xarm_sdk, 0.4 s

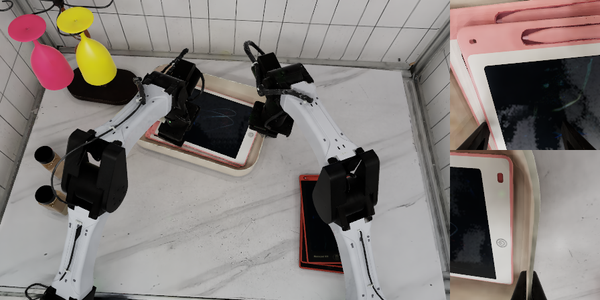R 449 -97 70, 2 8 -100, -25 -97 -8, 3. L 468 125 27, 12 -5 -99, 92 -37 13, 70. Camera 14 -3 877, 43 1 -90, 5 -100 1
right.set_servo_cartesian([449.4, -97.2, 69.7, -175.3, 0.1, -14.4])
right.set_gripper_position(27)
left.set_servo_cartesian([467.9, 125.4, 27.5, 172.6, -0.1, 68.0])
left.set_gripper_position(647)

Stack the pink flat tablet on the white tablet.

right.set_servo_cartesian([433.3, -93.7, 68.7, -175.9, 3.0, -11.4])
right.set_gripper_position(0)
left.set_servo_cartesian([498.0, 116.9, 36.9, 166.1, -1.0, 66.8])
left.set_gripper_position(649)
